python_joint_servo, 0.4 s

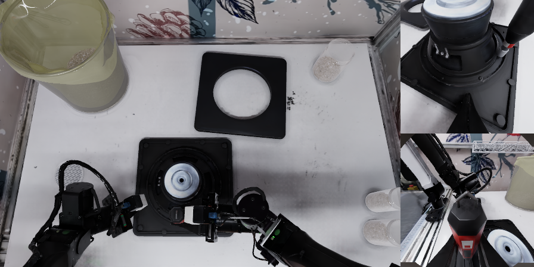R joints 50 88 29 46 -36 -8, 173 62 171, 4 98 -17, 100 -4 0, 32. L joints -4 71 13 -4 44 53, 202 174 32, 30 -70 -65, -93 -38 -1, 0. Camera 147 2 848, 31 1 -95, 0 -100 -1
right.servo_j([0.880, 1.538, 0.508, 0.800, -0.629, -0.134])
right.gripper.move(0.032)
left.servo_j([-0.065, 1.241, 0.229, -0.062, 0.762, 0.917])
left.gripper.move(0.000)

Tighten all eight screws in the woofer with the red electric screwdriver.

right.servo_j([0.879, 1.538, 0.512, 0.784, -0.633, -0.132])
right.gripper.move(0.000)
left.servo_j([-0.061, 1.260, 0.208, -0.132, 0.695, 0.921])
